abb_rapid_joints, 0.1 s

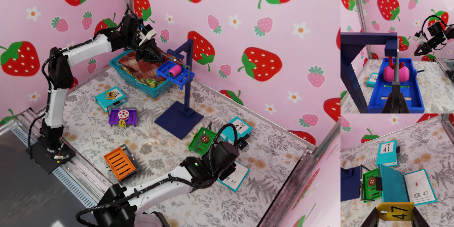R joints -17 62 49 -27 -21 7, 327 -344 208, 79 13 -61, -9 -94 -32, 42. L joints -12 117 116 -26 76 26, 445 56 362, 3 -99 -11, -100 -3 1, 8. Camera -173 -534 1025, 49 43 -76, 65 -76 -1
T_ROB_R: MoveAbsJ [-16.9,62.0,48.5,-26.8,-20.7,6.9], vmax, fine, tool0;
T_ROB_R: g_MoveTo 42.2;
T_ROB_L: MoveAbsJ [-11.7,116.8,115.6,-26.4,75.7,26.2], vmax, fine, tool0;
T_ROB_L: g_MoveTo 7.7;

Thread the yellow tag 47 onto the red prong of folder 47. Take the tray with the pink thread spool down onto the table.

T_ROB_R: MoveAbsJ [-19.7,66.4,45.1,-21.7,-22.1,-1.5], vmax, fine, tool0;
T_ROB_R: g_MoveTo 37.7;
T_ROB_L: g_MoveTo 2.0;
